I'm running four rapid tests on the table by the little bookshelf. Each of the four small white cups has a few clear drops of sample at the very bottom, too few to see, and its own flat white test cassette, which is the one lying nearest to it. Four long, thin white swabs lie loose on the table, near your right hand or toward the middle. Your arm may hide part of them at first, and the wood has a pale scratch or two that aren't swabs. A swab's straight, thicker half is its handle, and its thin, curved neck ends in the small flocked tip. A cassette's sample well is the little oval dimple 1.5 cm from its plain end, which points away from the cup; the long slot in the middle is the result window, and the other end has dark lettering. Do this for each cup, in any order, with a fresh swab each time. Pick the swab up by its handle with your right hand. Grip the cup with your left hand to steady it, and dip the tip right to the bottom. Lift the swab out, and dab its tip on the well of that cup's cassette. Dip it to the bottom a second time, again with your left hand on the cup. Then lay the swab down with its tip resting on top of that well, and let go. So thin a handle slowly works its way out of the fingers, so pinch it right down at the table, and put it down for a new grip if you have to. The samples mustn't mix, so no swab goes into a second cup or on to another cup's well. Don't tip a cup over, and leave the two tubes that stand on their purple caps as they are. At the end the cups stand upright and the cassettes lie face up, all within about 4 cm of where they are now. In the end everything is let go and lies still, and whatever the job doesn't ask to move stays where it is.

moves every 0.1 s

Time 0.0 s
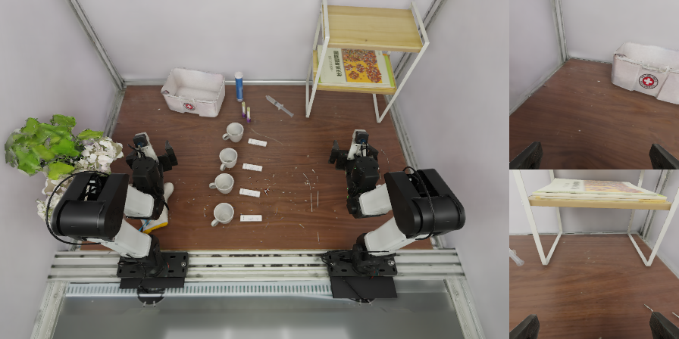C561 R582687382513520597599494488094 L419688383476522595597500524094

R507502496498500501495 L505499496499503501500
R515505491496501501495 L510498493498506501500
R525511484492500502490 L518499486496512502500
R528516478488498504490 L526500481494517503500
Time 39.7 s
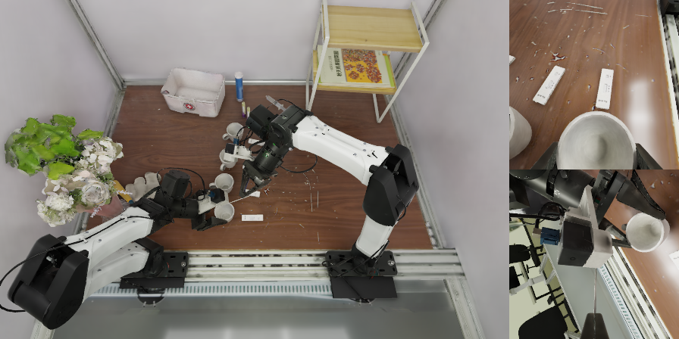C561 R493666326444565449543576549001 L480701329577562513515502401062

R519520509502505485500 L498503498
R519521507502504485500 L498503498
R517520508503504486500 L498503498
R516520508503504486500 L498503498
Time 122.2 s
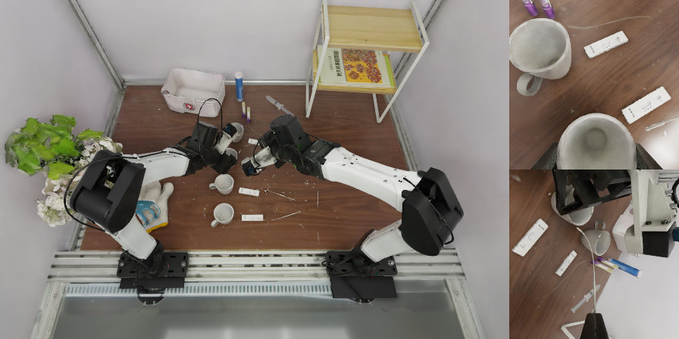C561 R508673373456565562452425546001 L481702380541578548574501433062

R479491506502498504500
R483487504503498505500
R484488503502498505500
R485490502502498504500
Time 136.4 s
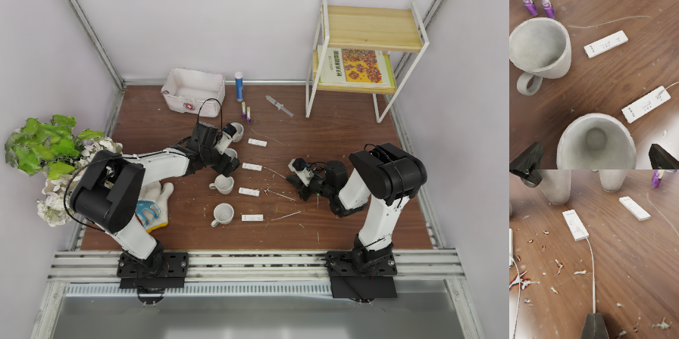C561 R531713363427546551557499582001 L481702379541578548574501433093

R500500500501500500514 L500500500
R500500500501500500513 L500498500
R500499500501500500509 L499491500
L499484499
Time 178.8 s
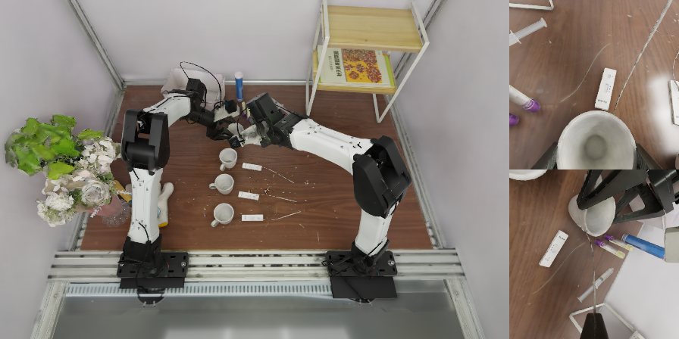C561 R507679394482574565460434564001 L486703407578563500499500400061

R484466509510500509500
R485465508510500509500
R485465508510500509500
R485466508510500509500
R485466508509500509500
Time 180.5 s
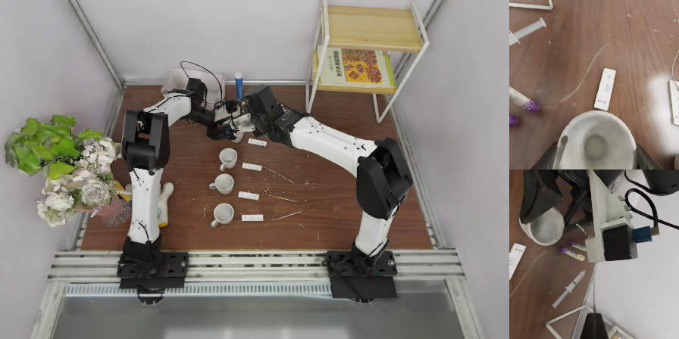C561 R500665399472559575471420552000 L487702406578563499499499400061

R510519493494500493500 L498500503
R514530491491500489500 L493501507502498500500
R517539489489501486500 L492501508503498500500
R518540488488501485500 L494501507503498500500
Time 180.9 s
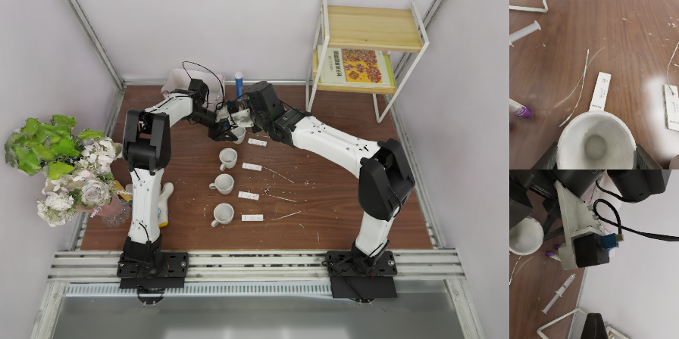C561 R499662400469555577474417549000 L488702405578563497498498400061

R518539488488501485500 L494501507
R516537489489500486500 L495499506
R514534490490500488500 L496500505
R512529492492501490500 L498500503
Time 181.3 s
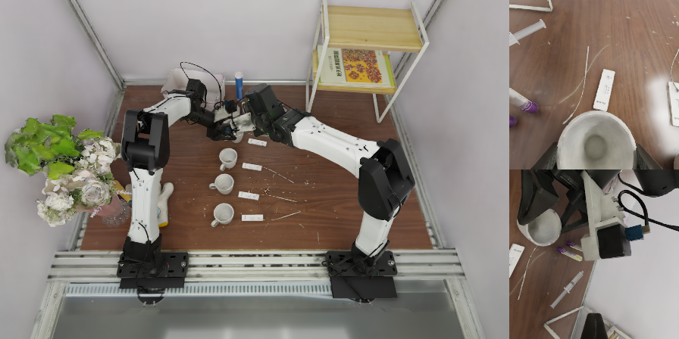C561 R501666398473561574469421553000 L486703407578562499499499400061

R510523494493501492500
R507515496496501495500
R504506498498500498500
R502501500
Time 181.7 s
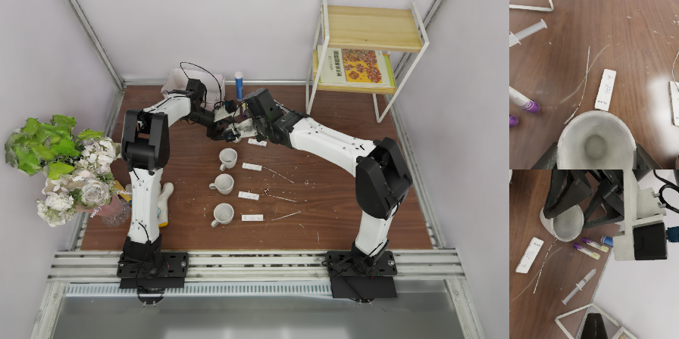C561 R503672396477567571464426557000 L486703407578562500500500400061

R500498501
R499497500
R498497500
R499497500
R499497500
R499497500
R499497500
R499497500
R499497500
R499496501
R499496501
R499501502501500499500
R499507502501500497500
R496516504500499493500
R495526506500497489500
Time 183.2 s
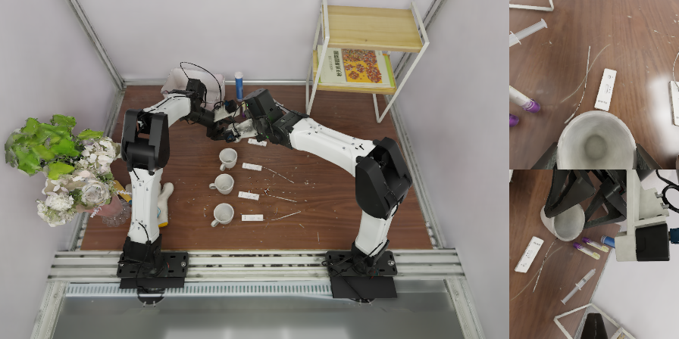C561 R503673397478567571462427557000 L486703407578563500500500400061

R492532507499495487500
R490529507499494487500
R489518506500495491500
R489509506501495493500
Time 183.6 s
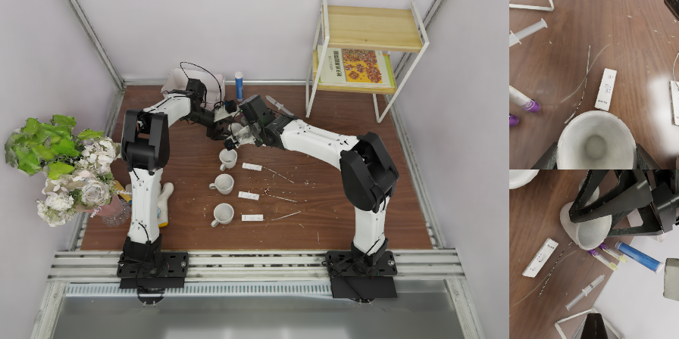C561 R502682398482571568452433557000 L486703407578563500500500400061

R490507504501496494500
R490509504501497494500
R491511503501497494500
R491511502500497495500
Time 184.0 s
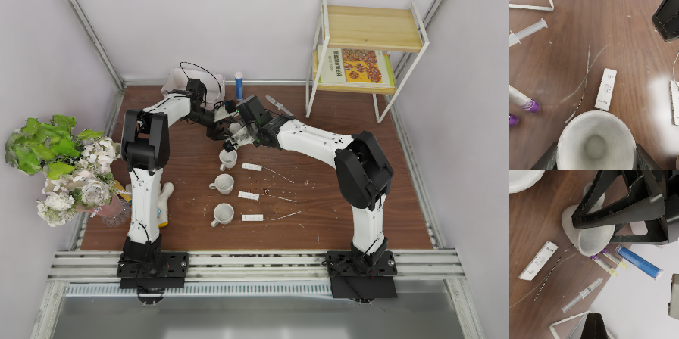C561 R500685399483572568447435555000 L486703407578563500500500400061

R492510503500497495500
R492509504501497496500
R492507503501498497500
R493505502501499497500
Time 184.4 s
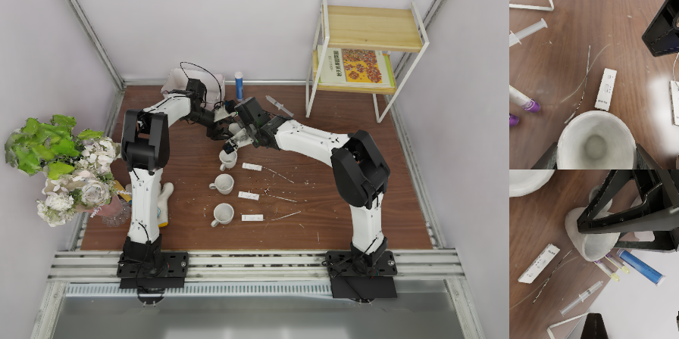C561 R500686399483572567444437554000 L486703407578563500500500400061

R494504501
R494503501
R495503502
R495503502
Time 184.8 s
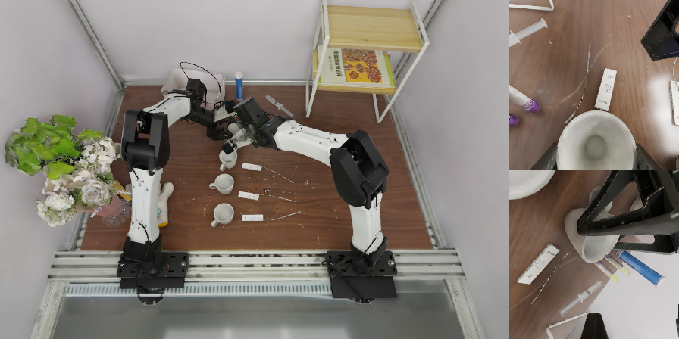C561 R499687400483572568444437553000 L486703407578563500500500400061

R496503501
R498502500
hold
hold
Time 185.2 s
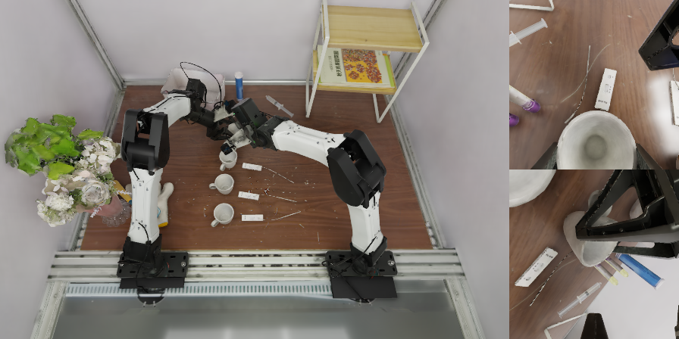C561 R498687400484572568443437553000 L486703407578563500500500400061

hold
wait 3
R505503501496501502514
R509505502492502505513
R515510503486504509509
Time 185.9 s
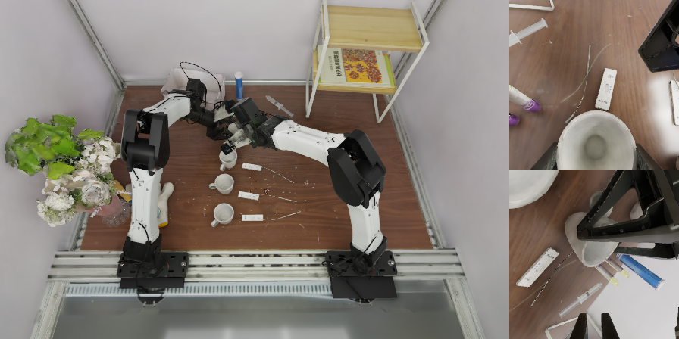C561 R498687400483573566444438554013 L486703407578563500500500400061

R520515503480506512500
R525519502476507515500
R524521498474507516500
R523520495473506517500
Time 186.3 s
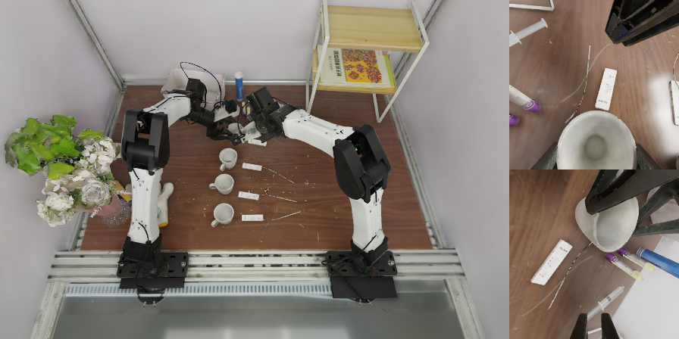C561 R507691403479582553456443569013 L486703407578563500500500400061

R522518495473507518500
R520516495473508518500
R518515495473508518500
R513515494473508519500
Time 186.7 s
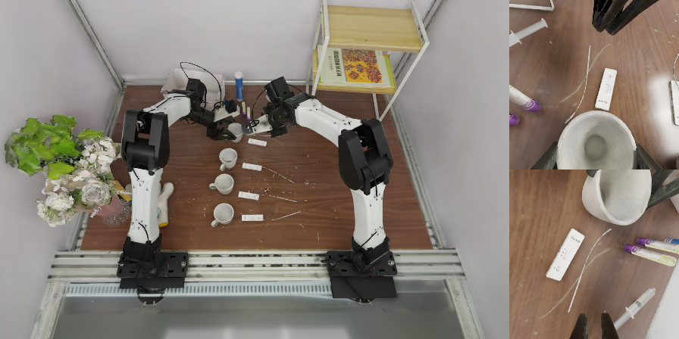C561 R515695405470588537471454584013 L486703407578563500500500400061

R510515493472509519500
R508514493472509519500
R506513494472509519500
R505512493472509518500
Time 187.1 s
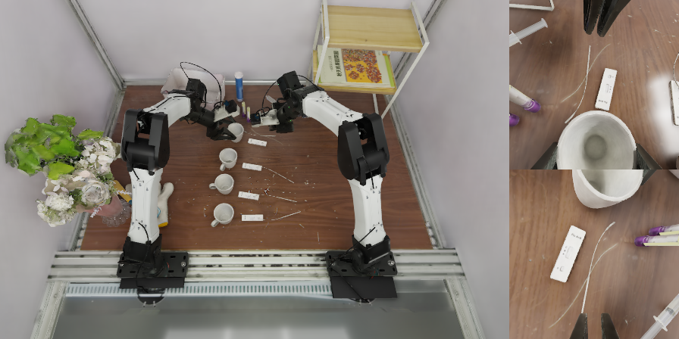C561 R518699408459589522485470594013 L486703407578563500500500400061

R504511493472509518500
R503513494475509517500
R503514494478508515500
R503513494481507513500
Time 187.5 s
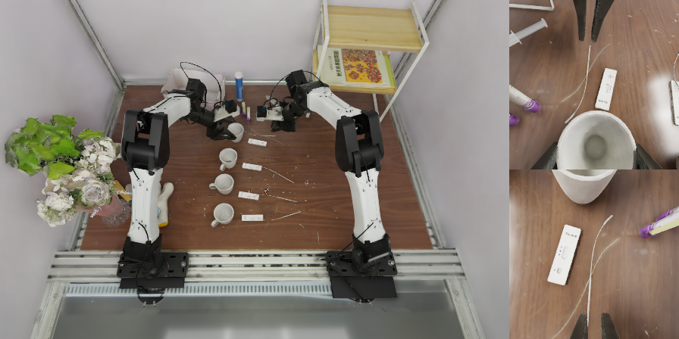C561 R520704410449586510497486599013 L486703407578563500500500400061

R501508494485505510500
R500506495489504508500
R499504495491503507500
R500506495492503506500
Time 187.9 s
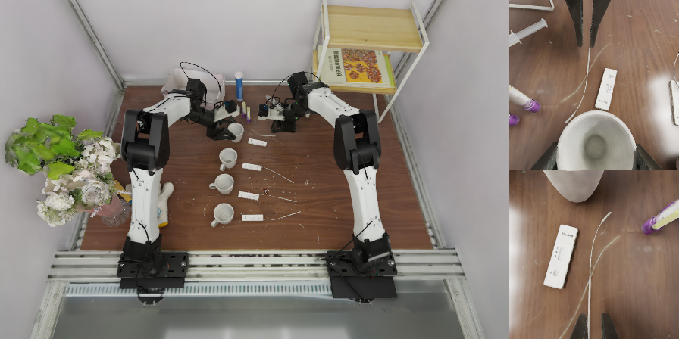C561 R520707410446584507500492600013 L486703407578563500500500400061

R501508496492503505500
R502509497493503505500
R502508497493503505500
R501504497494503505500
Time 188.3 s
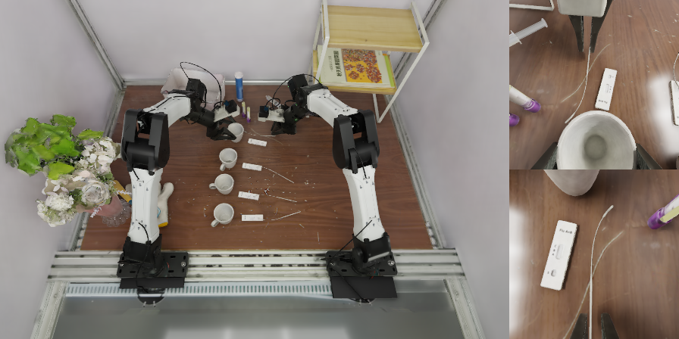C561 R521710410446584505501495600013 L486703407578563500500500400061

R501501496495502505500
R500499496495502505500
R500499497496502504500
R501499497496502504500
R501499497496502504500
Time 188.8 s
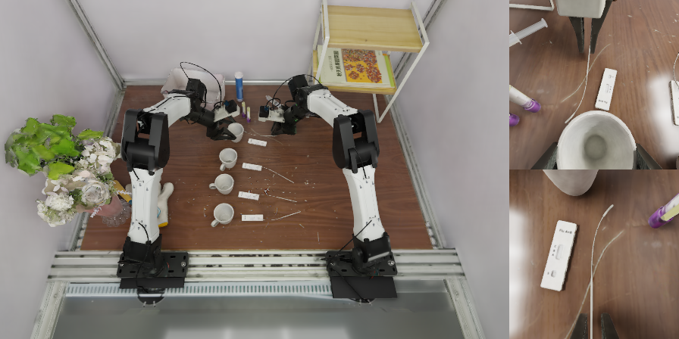C561 R520710410445583504502497600013 L486703407578563500500500400061

R501500497496501504500
R501500497497501503500
R500501496
R499502496
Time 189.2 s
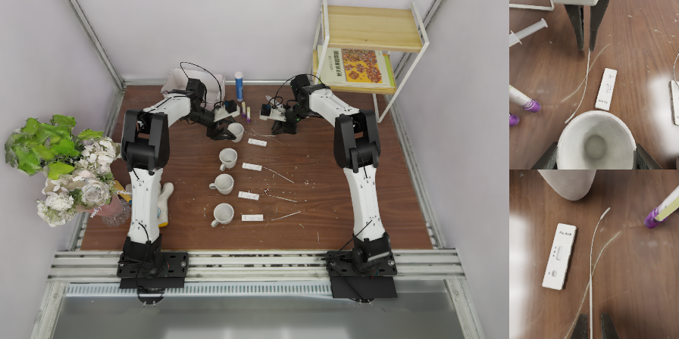C561 R521709410442581504504498600013 L486703407578563500500500400061

R500503496
R500503497
R500503498
hold
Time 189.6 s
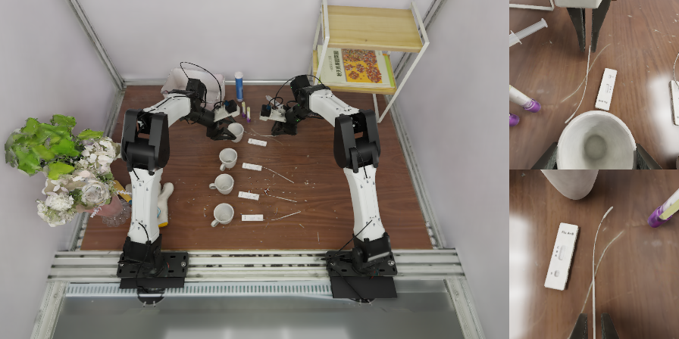C561 R521710410442581503504499600013 L486703407578563500500500400061

hold
R501505499
R502510499
R501514500
R500514503502500499500
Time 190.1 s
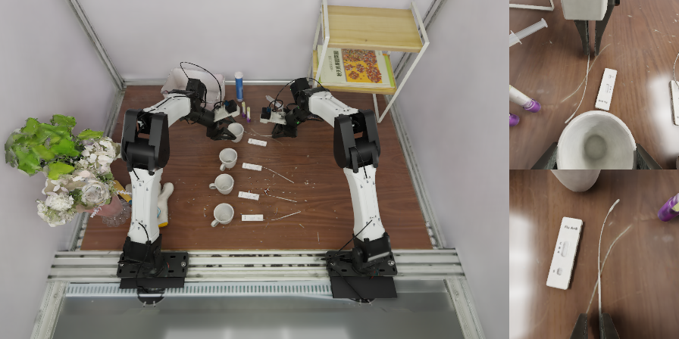C561 R521713408442582501504501600013 L486703407578563500500500400061

R500513504
R500512504
R501508504
R502508503
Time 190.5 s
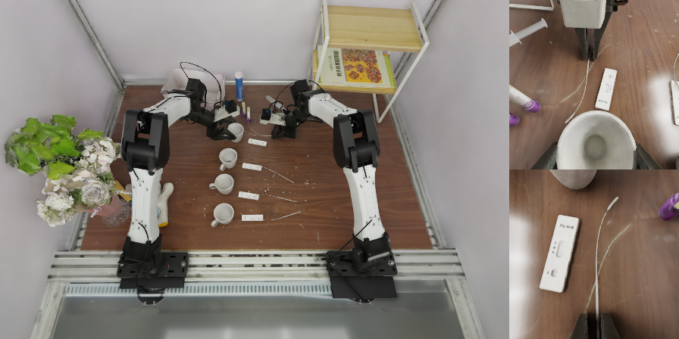C561 R521714409441581502504500600013 L486703407578563500500500400061

R503508502500500498495
R503508502500500497495
R503508502500500497495
R502508502500500497495
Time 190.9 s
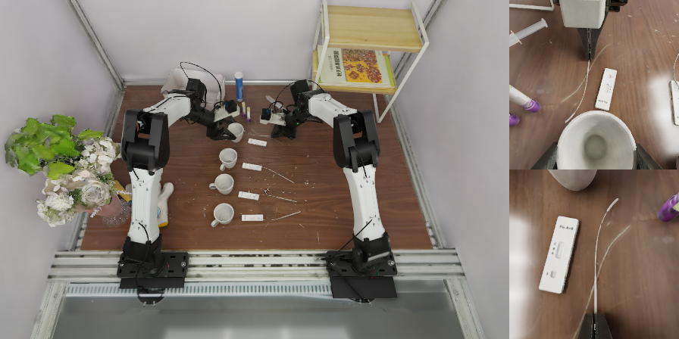C561 R521714409441580502504500600003 L486703407578563500500500400061

R503508502
R504508501500501497500
R504507501
R504507501
R504504500500500498500
R503501500500500499500
R502496500500500501500
R502491499
R502482499
R502473499
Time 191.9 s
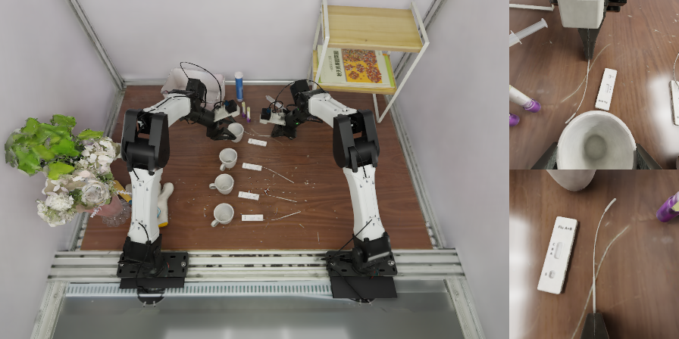C561 R521714409441581502504500600001 L486703407578563500500500400061

R501473500
R500474501
R499476502502500503500
R499476503503500503500
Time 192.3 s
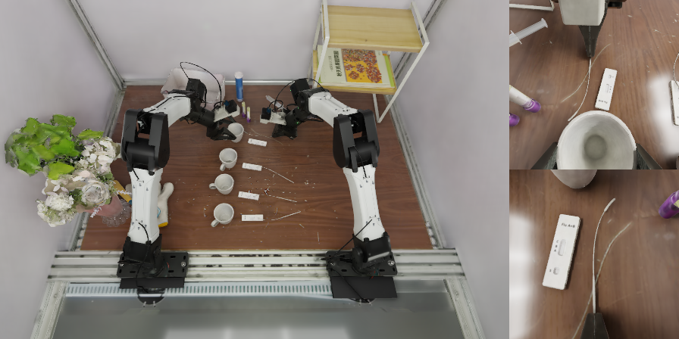C561 R521713409442582501504502600001 L486703407578563500500500400061

R498476503503500503500
R498476503503500503500
R498476503503500503500
R498477503504500503500
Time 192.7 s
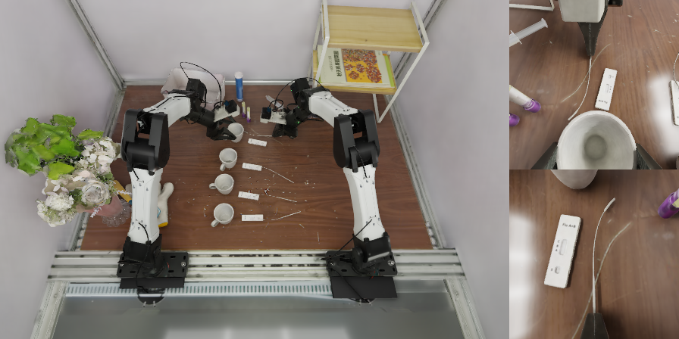C561 R522712409442582501504502600001 L486703407578563500500500400061

R498479503504499503500
R497484502503499503500
R497493501
R498501499
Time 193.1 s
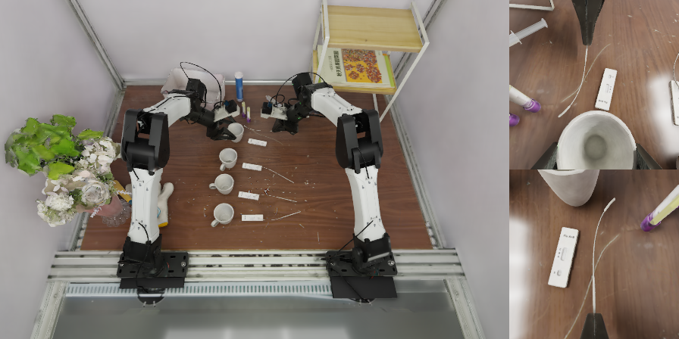C561 R521707410440580504504498600001 L486703407578563500500500400061

R499504499
R499504499
R500504499
R500504499
R500504499
R500504499
R500504499
R500504499
R500504499
R501497496498502500500
R501490492498504500500
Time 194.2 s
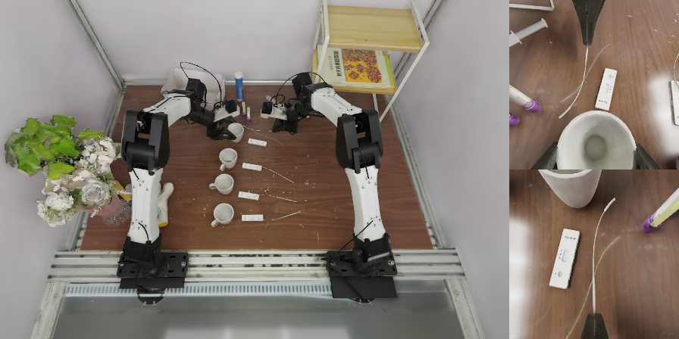C561 R521707409440580503504499600001 L486703407578563500500500400061

R502480484493509501500
R502469479490513502500
R500460477486516504500
R499461475483517505500
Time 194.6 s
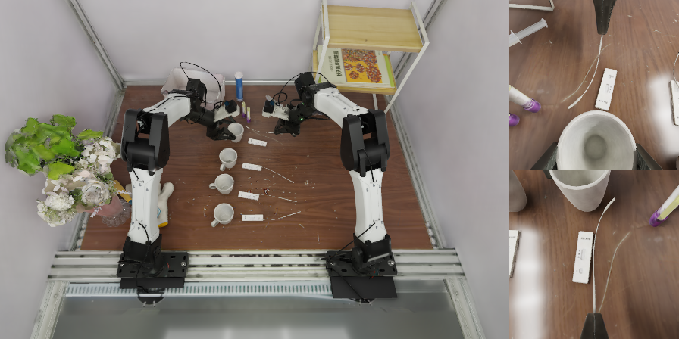C561 R522701404439579502514508599001 L486703407578563500500500400061

R498469473478518505500
R498478471475518505500
R497481472473517505500
R496479473473517505500
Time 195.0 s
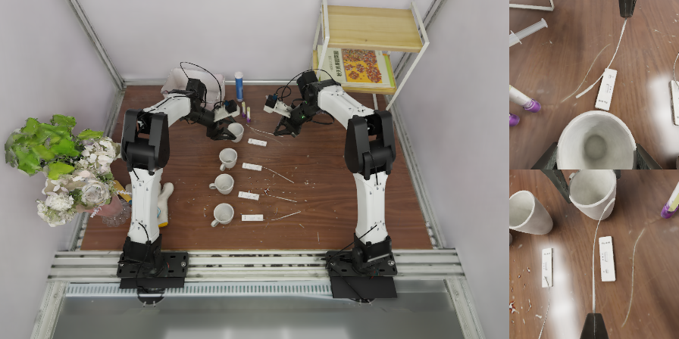C561 R521695397435576495528530591001 L486703407578563500500500400061

R495476476474516505500
R495473478475516505500
R494471481475516505500
R493470483476516505500
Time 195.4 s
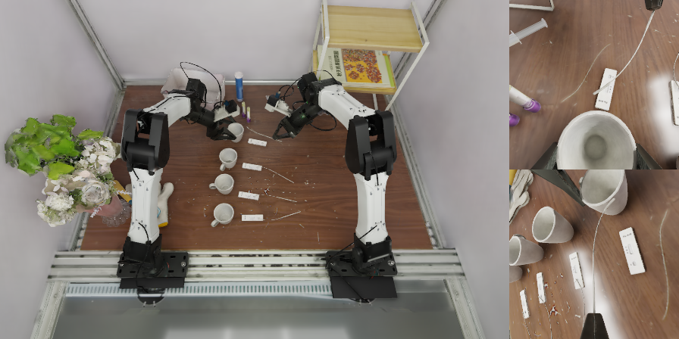C561 R520692391431571486539553576001 L486703407578563500500500400061

R493469486476515505500
R492469487476515505500
R492469489476515505500
R492472489476515505500
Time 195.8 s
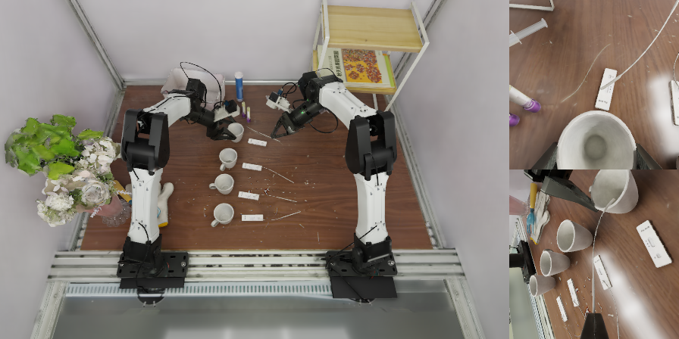C561 R517686388426564481546569556001 L486703407578563500500500400061

R492473491476515505500
R492473493476515505500
R491472495477515505500
R490472497477515505500
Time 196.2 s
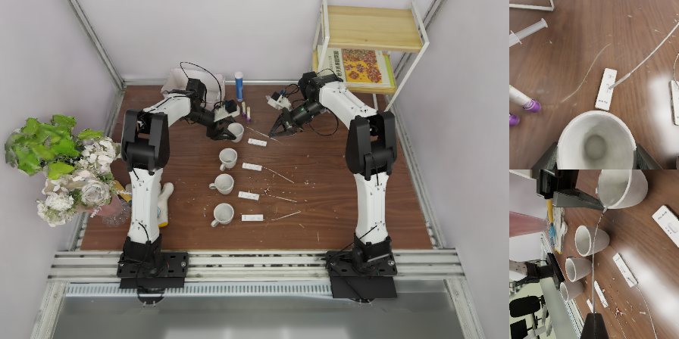C561 R515682386421556477549581531001 L486703407578563500500500400061

R489472498478515505500
R488471499478515505500
R487472502479515505500
R487472503480515505500
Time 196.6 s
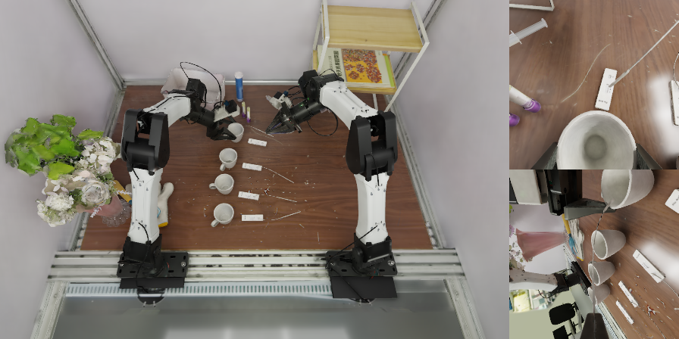C561 R512677387415548478549587505001 L486703407578563500500500400061

R487475504480515505500
R486477505480515505500
R484477507480514506500
R482477508481514506500
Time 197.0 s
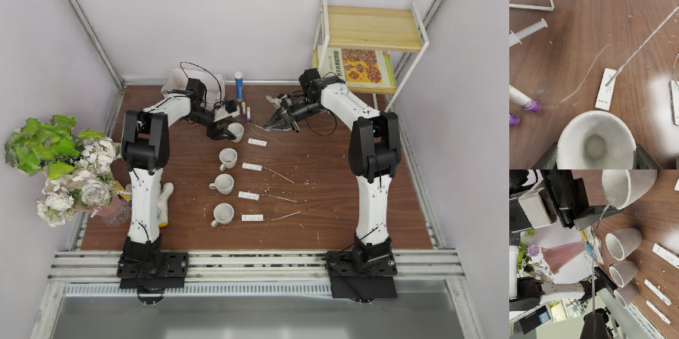C561 R510673389411541482544587478001 L486703407578563500500500400061

R480479506480513504500
R480481504479513503500
R479484506486508503500
R479488506493504503500
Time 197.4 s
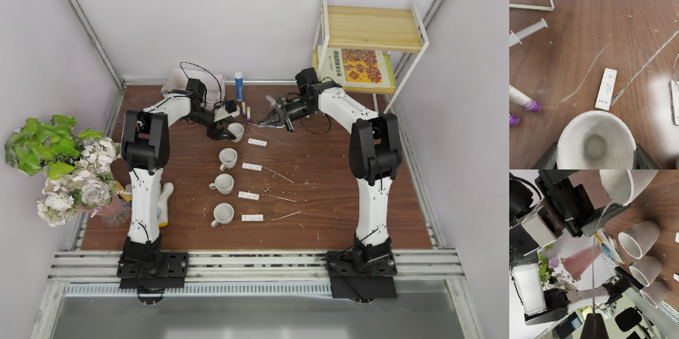C561 R505672390408536485539581456001 L486703407578563500500500400061

R481490507498501503500
R485493506
R487497507
R489505506500500500500
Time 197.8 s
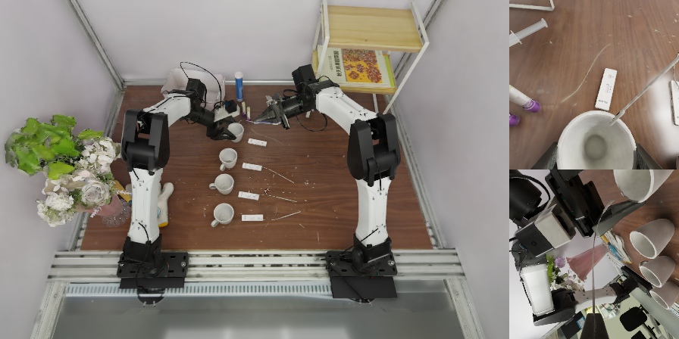C561 R502669391407534485537581454001 L486703407578563500500500400061

R489509506
R489511505499499499500
R489511506
R490509505
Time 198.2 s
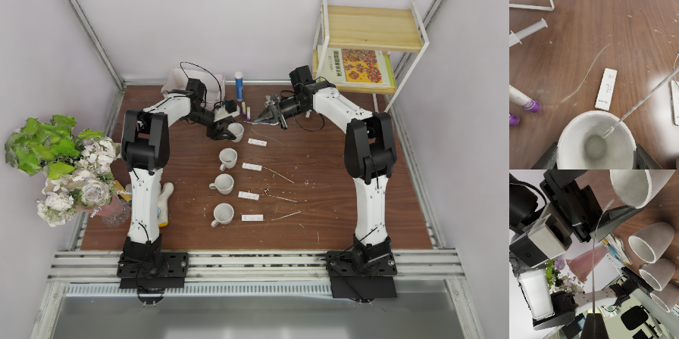C561 R501671392407534484537580453001 L486703407578563500500500400061

R492507503
R492505502
R493504503
R493504503
R493504503
R493504503
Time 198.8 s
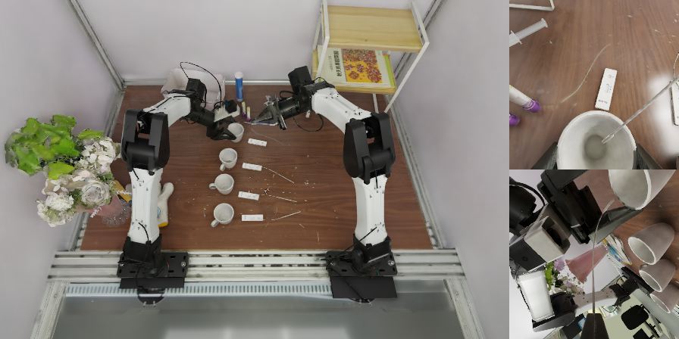C561 R500672392407534484538580453001 L486703407578563500500500400061

R494504503
R497503502
R499501502
R501500502
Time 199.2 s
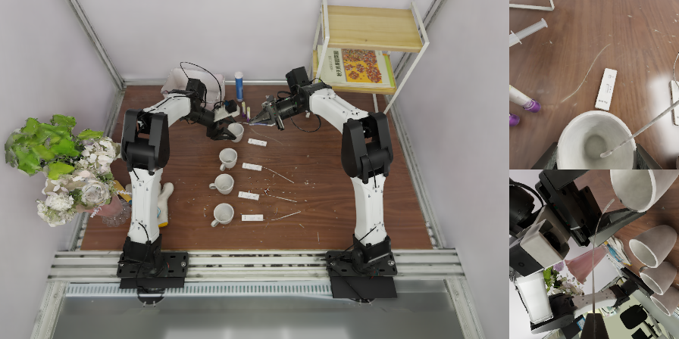C561 R499673392407534483538580454001 L486703407578563500500500400061

hold
hold
hold
hold
